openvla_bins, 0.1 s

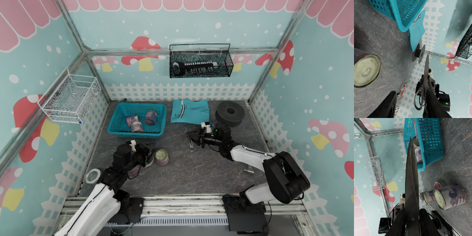R 67 92 809, -91 -13 40, 16 77 62, 16. L -122 151 759, 60 -32 74, 13 -87 -48, 42. Camera 881, 1 -62 -79

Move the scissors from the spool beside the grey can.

120 133 124 126 120 125 0 129 127 126 133 131 126 114
